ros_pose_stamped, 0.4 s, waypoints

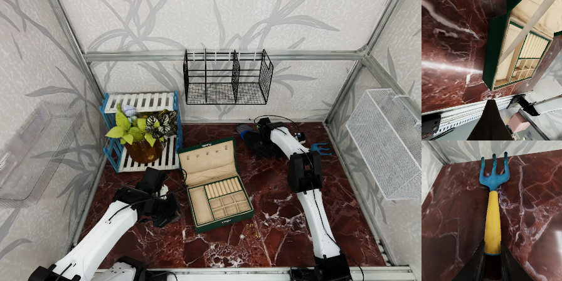R 539 -320 16, 18 -71 -69, -98 -10 -16, 24. L 187 163 122, 14 -50 -85, 40 -76 51, 0. Camera -123 56 885, 64 0 -77, -1 -100 -1
right_pose: {position: {x: 0.5394, y: -0.3201, z: 0.0157}, orientation: {x: 0.658, y: -0.640, z: 0.338, w: 0.207}}
right_gripper: {position: 0.0240}
left_pose: {position: {x: 0.1868, y: 0.1634, z: 0.1221}, orientation: {x: 0.938, y: 0.217, z: 0.012, w: 0.270}}
left_gripper: {position: 0.0000}

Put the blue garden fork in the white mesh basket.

right_pose: {position: {x: 0.5354, y: -0.3153, z: 0.0570}, orientation: {x: 0.676, y: -0.621, z: 0.334, w: 0.212}}
right_gripper: {position: 0.0002}
left_pose: {position: {x: 0.1865, y: 0.1635, z: 0.1220}, orientation: {x: 0.938, y: 0.217, z: 0.012, w: 0.270}}
